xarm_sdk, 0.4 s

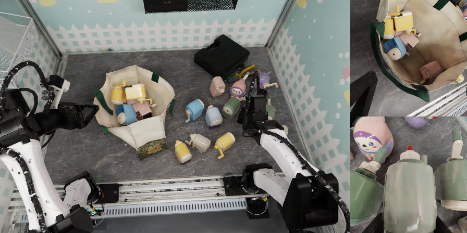R 271 -342 91, 63 -28 -72, -39 -92 0, 52. L 206 258 303, 65 -56 -51, -38 -83 41, 94. Camera -158 1 873, 49 -3 -87, -6 -100 0
right.set_servo_cartesian([270.7, -341.6, 90.7, 179.7, -43.7, -23.0])
right.set_gripper_position(463)
left.set_servo_cartesian([205.5, 257.8, 302.9, 141.2, -48.7, 6.4])
left.set_gripper_position(845)

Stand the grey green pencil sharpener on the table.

right.set_servo_cartesian([264.7, -338.4, 70.4, 183.7, -41.4, -26.2])
right.set_gripper_position(105)
left.set_servo_cartesian([203.6, 255.5, 303.9, 141.3, -48.8, 5.9])
left.set_gripper_position(850)
